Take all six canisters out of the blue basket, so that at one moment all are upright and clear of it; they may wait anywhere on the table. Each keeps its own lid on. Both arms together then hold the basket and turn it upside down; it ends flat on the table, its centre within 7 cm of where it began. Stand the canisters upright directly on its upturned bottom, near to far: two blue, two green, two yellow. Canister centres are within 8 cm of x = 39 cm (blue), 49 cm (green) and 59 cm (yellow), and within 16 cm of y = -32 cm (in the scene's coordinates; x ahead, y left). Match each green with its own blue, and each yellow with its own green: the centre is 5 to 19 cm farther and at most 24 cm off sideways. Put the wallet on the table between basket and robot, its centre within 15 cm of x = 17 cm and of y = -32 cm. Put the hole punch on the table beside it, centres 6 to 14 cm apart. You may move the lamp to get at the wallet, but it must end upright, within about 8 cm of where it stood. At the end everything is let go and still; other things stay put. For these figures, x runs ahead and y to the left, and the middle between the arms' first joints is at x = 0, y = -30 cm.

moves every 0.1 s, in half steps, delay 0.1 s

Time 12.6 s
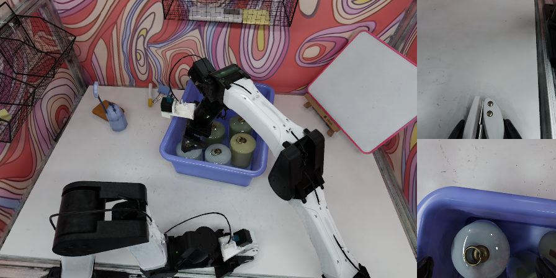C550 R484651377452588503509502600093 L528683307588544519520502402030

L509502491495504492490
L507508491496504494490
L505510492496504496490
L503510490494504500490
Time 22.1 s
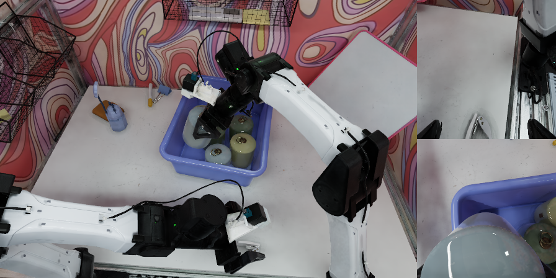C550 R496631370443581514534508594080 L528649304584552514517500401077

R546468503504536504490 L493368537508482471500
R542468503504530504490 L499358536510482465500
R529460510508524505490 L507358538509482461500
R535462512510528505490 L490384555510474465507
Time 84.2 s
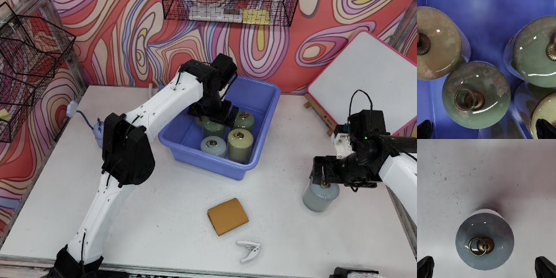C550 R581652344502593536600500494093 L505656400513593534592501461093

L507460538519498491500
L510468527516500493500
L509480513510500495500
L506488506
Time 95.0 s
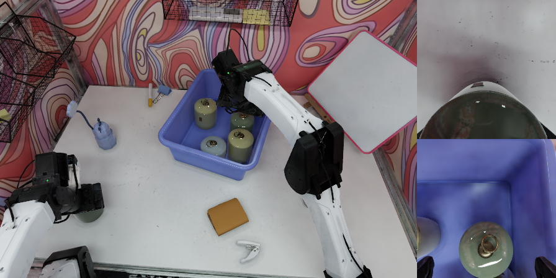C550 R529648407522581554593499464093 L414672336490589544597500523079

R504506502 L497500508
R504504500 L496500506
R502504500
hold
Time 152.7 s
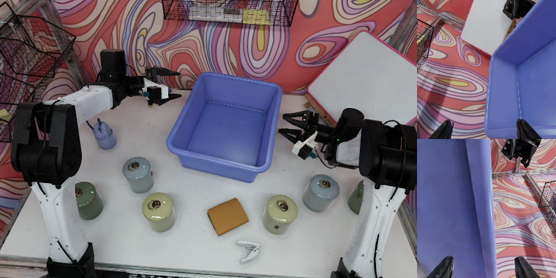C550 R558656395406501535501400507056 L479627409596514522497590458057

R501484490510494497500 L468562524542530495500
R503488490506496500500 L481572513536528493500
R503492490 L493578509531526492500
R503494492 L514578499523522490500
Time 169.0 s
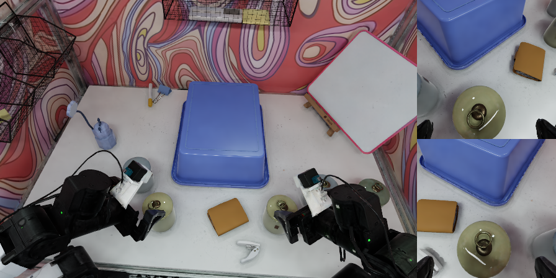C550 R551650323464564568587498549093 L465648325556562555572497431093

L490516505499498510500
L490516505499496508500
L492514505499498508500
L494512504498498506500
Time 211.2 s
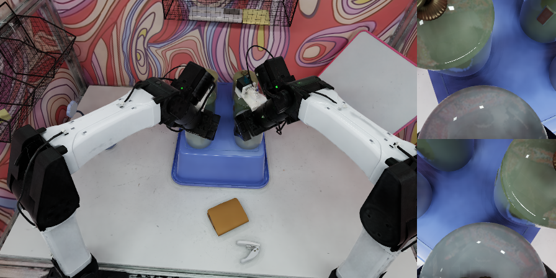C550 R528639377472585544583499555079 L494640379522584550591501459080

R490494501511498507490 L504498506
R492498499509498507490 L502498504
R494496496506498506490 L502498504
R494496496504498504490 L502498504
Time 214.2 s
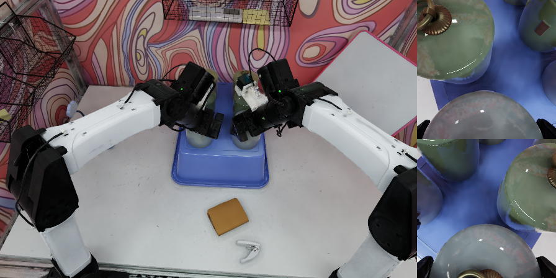C550 R526637377467581549583499556093 L495639380523581554592500460093

R502516500 L495506492
R502516500 L497506492
R502516500 L497506492
R502474500 L498460494
R502432500 L500414496
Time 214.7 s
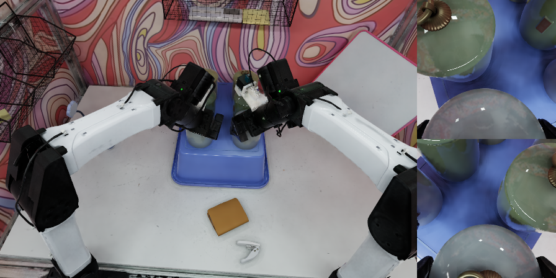C550 R526637377468581549583499556093 L494639380522582553592501460093

R509400485 L502372494
R519402463 L499374488
R533448435490500495500 L483442459491498509500
R540476419488500495500 L471500436485496513500
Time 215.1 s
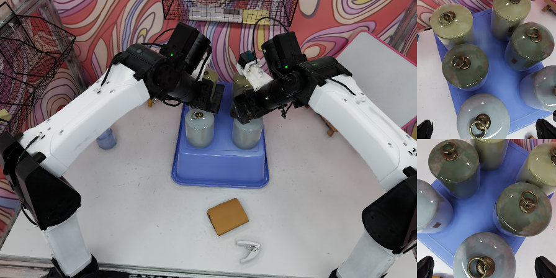C550 R526621378466579551583499556093 L495613380528575559592497460093

R546490410492500495500 L460540423487492513500
R546494410494500496500 L450532421497488508500
R544500413 L440522440510478501500
R542506419 L435516465520470497500
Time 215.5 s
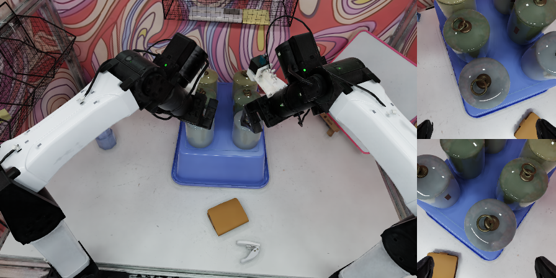C550 R532617366467581549583500556093 L489617367522581555592501462093

R530510444 L433526495524460496500
R520508468 L435534517526454496500
R509510487 L436538529528452496500
R505514492 L432538531530450496500
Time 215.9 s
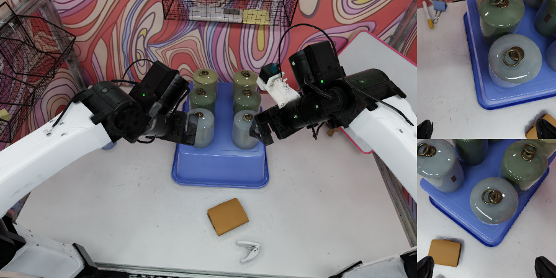C550 R535616358467581549583500556093 L477622361512576564597504478093

R505514492 L428532531532450496500
R505514492 L426528529534448496500
R506510494 L424530534534448496500
R506504496 L422534534532448498500
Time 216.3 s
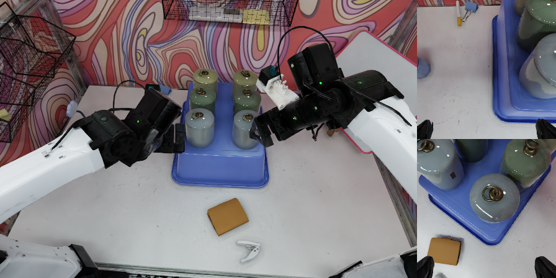C550 R536618358468582547583500556093 L467630362497568574600505500093

R504498496 L422536536532448500500
R504496498 L424538536532448502500
R502496500 L427540537532450504500
L429542539532450506500
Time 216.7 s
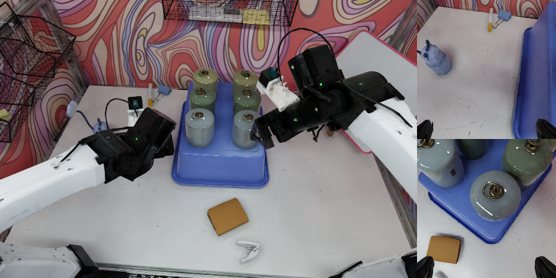C550 R536618357468582547582500557093 L455638365479558578597505523093

L433548541531452508495
L437554541529454510495
L437556539527454510500
L437554539527456510500
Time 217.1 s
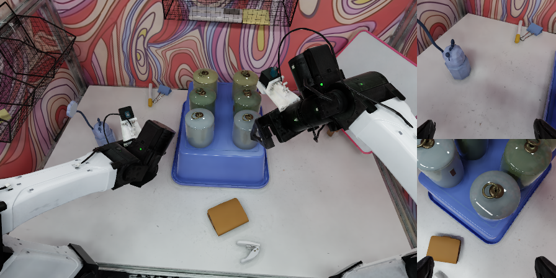C550 R536618357468582547582500557093 L446647369460548578590505543089

L439550541527458510500
L441550538525462510500
L445548538523466510500
L446546536521470511500
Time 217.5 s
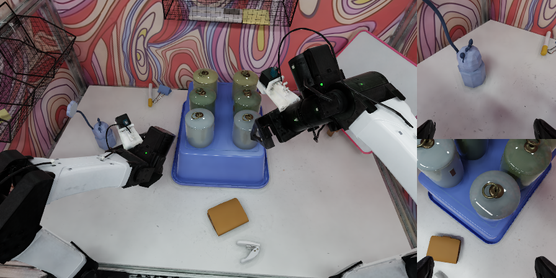C550 R536618357468582547582500557093 L439655374445540574581505558089

L448546536519474509500
L448546536515478511500
L462530525511484509500
L466528523507486510500
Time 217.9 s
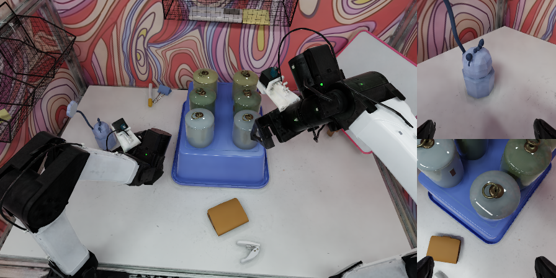C550 R536618357468582547582500557093 L431663381435531569573501569089

L469526520505488510500
L466534523503488510500
L471528516501490510500
L477520514503492508500
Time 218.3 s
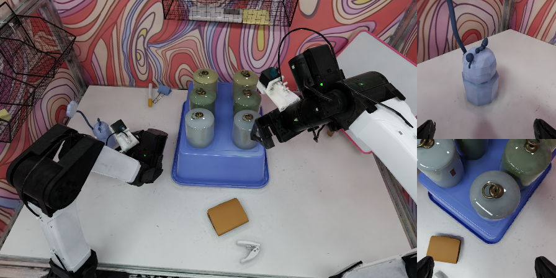C550 R536618357468582547582500557093 L428667384431528567570500572089

L479516514503492508500
L477520514501492508500
L477524512499492508500
L479520512499492508500
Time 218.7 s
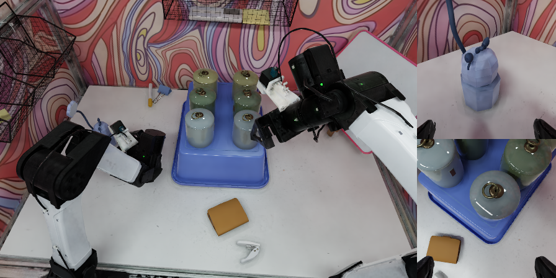C550 R536618357468582547582500557093 L426669386430526566568499573089

L481518513498492506500
L481518513498492506500
L483516509498492506500
L484516505496494506500
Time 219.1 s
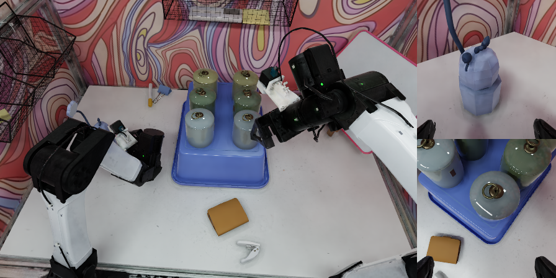C550 R536618357468582547582500557093 L425670388428525565567499574089

L486514501496494506500
L486512501496496506500
L488514501496496506500
L488514499494494506500
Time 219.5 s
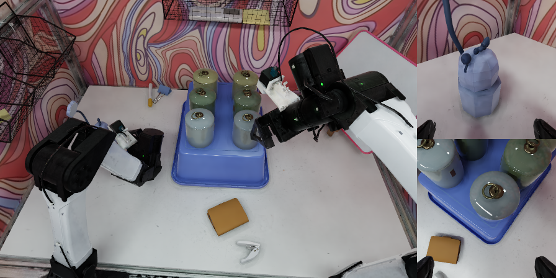C550 R536618357468582547582500557093 L424670388428524565567498574089

L490514499494496504500
L494506498
L496502498
hold
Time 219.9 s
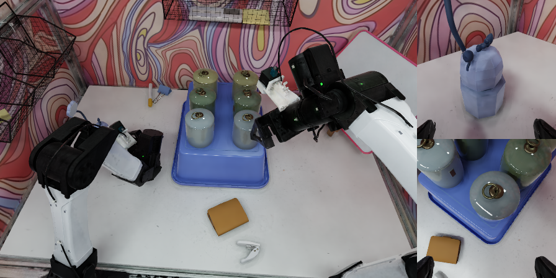C550 R536618357468582547582500557093 L423672388427523564566501575089

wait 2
L487508511500492502500
L474514524500486500500
L462516533500482500500
L458516531500484500500
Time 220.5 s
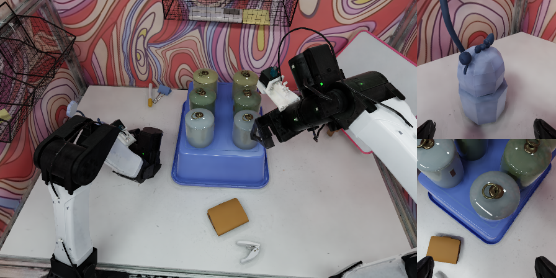C550 R536618357468582547582500557093 L420673391424523560562502578089

L458512527500486500500
L460510525500490498500
L460506527500492498500
L460504527
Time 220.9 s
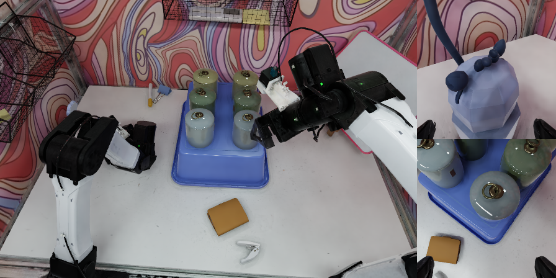C550 R536618357468582547582500557093 L413675395418523553555502584089

L478506522
L495506514
L509502511502506498500
L511500513504506496500
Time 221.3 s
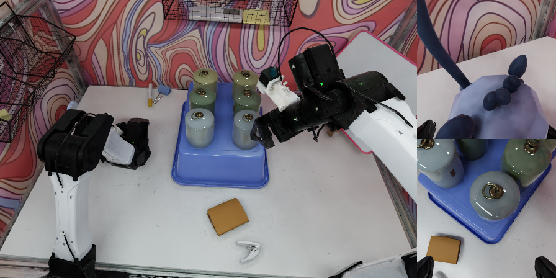C550 R536618357468582547582500557093 L408675397416523550552504586089

L511500511504506496500
L511500509504506496500
L508502505502504498460
L504500504502502500460
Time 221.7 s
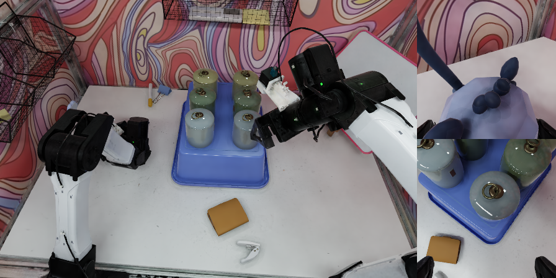C550 R536618357468582547582500557093 L408675398417523551553502585079

L502502500500500500479
L500502498500500500491
L500502498500500500491
L500502498500500500491
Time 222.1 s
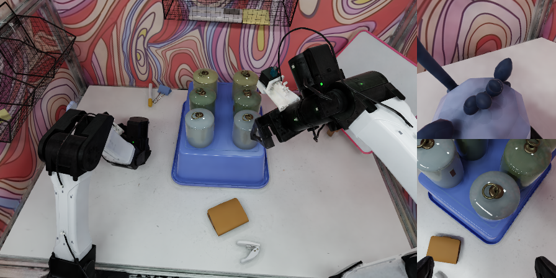C550 R536618357468582547582500557093 L408675399418523552554501584058

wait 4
L500482498
L500460498
L505450512
L508440525
L513444547
L516452559
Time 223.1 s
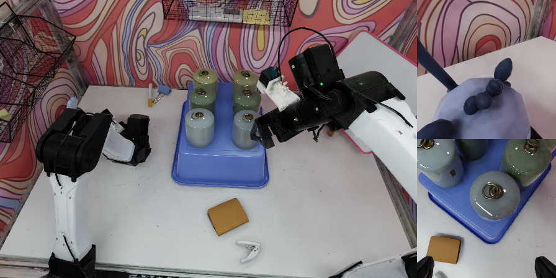C550 R536618357468582547582500557093 L409673401418524551554504584058

L518466561
L520486559
L520502555
L518502551
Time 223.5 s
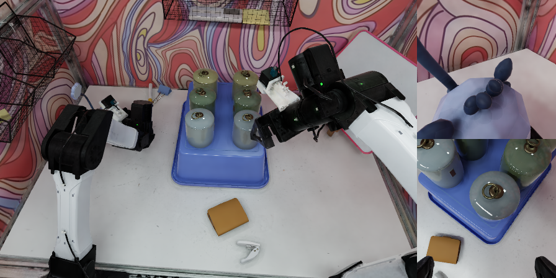C550 R536618357468582547582500557093 L411668411418523552554501584058

L513494537
L510496529
L510502523
L507502520
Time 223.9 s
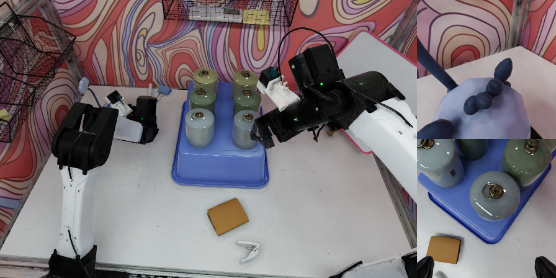C550 R536618357468582547582500557093 L413670417418524552554502584058

L507506512
L505504508
L505502510
L505502510
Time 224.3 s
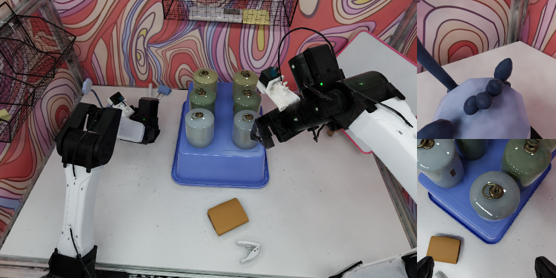C550 R536618357468582547582500557093 L413674418418524552554505584058

L505500510508498499490
L505500508508498499490
L504502506
L504502504
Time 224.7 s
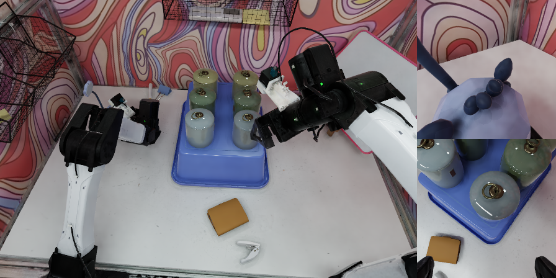C550 R536618357468582547582500557093 L414675419418524552554504584058

L504500504
L504500504
L504502502
L504500502
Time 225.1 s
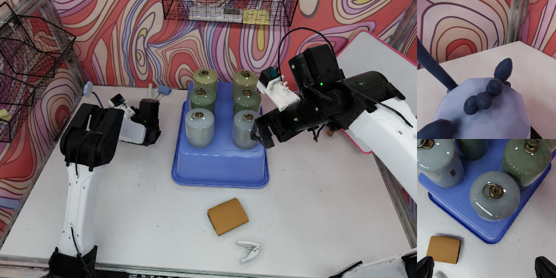C550 R536618357468582547582500557093 L414675419418523552554502584058

L504500502
hold
hold
hold
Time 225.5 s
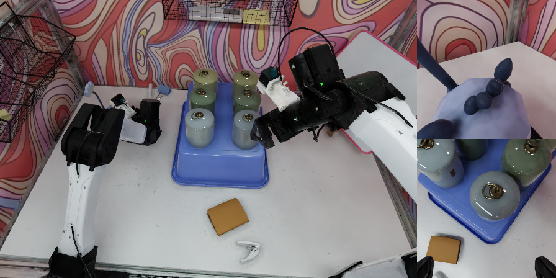C550 R536618357468582547582500557093 L414675420418523552554501584058

hold
hold
L500500498498500500531
L500500498498500500532
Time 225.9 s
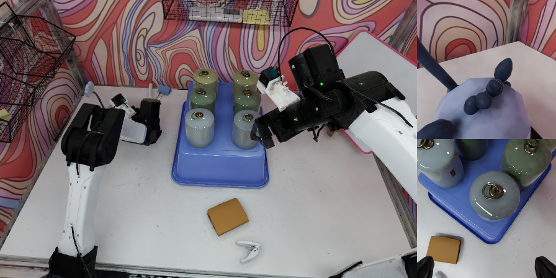C550 R536618357468582547582500557093 L414675420418523552553502584063

L500500498500500500520
hold
L498496500
hold
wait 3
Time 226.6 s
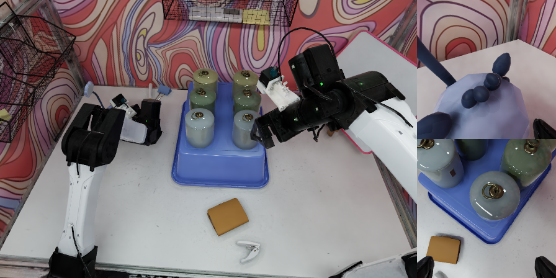C550 R536618357468582547582500557093 L414676419418523552554503584088

hold
L517496489500504498500
L536494475498508498500
L551486462498514496500
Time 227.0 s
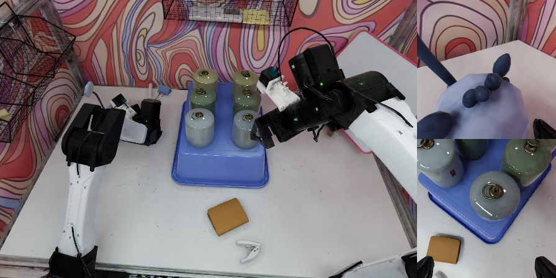C550 R536618357468582547582500557093 L415676419418524552554503584088

L561470455498518494500
L549448454499524490500
L533442458501526488500
L519450463499526488500
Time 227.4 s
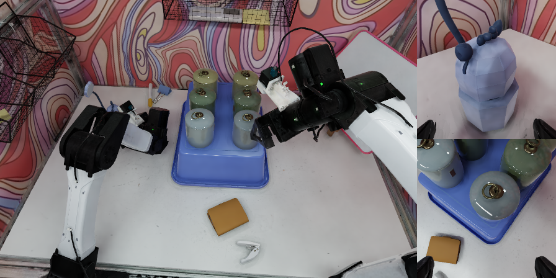C550 R536618357468582547582500557093 L424675411424527559562505578088

L515464481499520492500
L513472487498518494500
L513476487496518494500
L513476483496518494500
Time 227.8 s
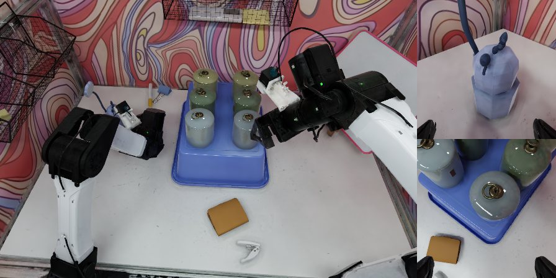C550 R536618357468582547582500557093 L425671406430531564568503573088

L513470485498516494500
L513472487500516496500
L513476487498516496500
L513478487498516496500
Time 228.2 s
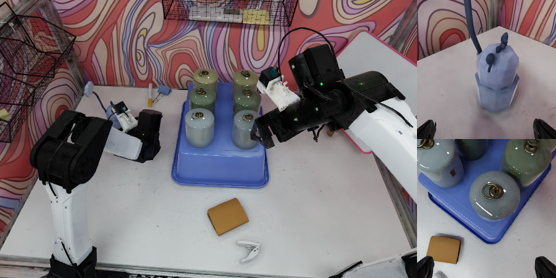C550 R536618357468582547582500557093 L425670403434534568572502569088

L513476491498514496500
L512476495500512498500
L510482497500510500500
L508488497498508500500
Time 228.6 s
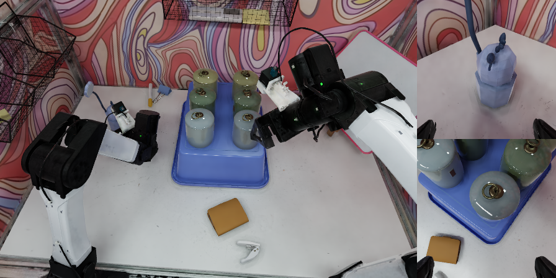C550 R536618357468582547582500557093 L426668402438535570575501566088

L508486497
L506484500
L506484500
L506486500
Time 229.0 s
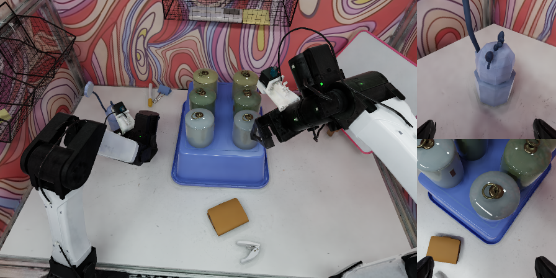C550 R536618357468582547582500557093 L426668401439535571576502565088

L504492500
hold
L500504498
L498504498
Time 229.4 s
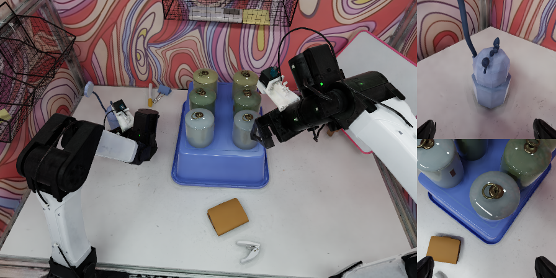C550 R536618357468582547582500557093 L427666402440535572577501563088

hold
hold
hold
hold
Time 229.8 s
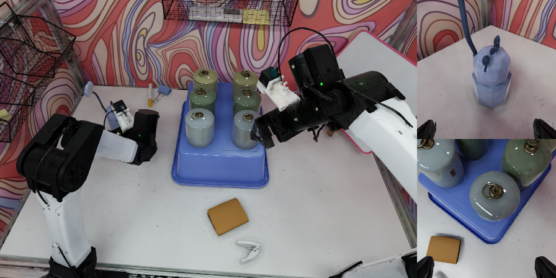C550 R536618357468582547582500557093 L427666401440536572577502563088

hold
hold
hold
hold
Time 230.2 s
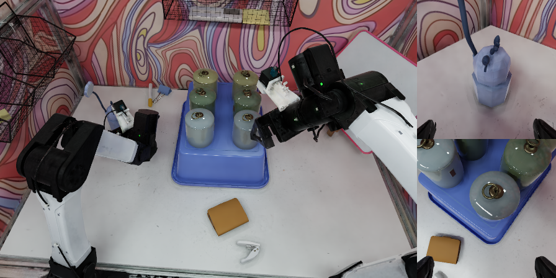C550 R536618357468582547582500557093 L427666401440536572577502563088

hold
hold
hold
hold
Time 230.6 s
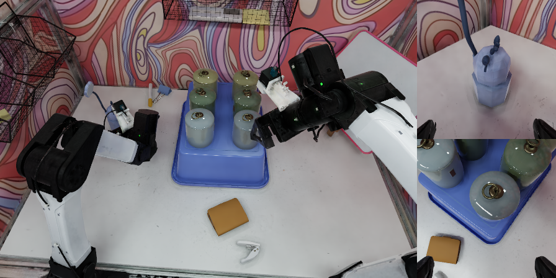C550 R536618357468582547582500557093 L427666401440536572577502563088

hold
hold
hold
hold
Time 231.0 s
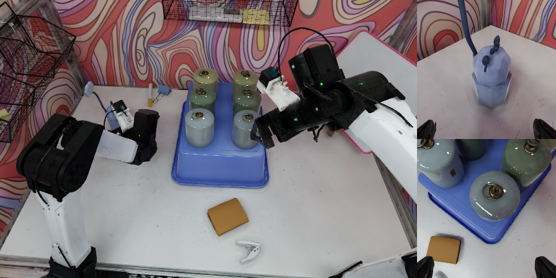C550 R536618357468582547582500557093 L427666401440536572577502563088

done
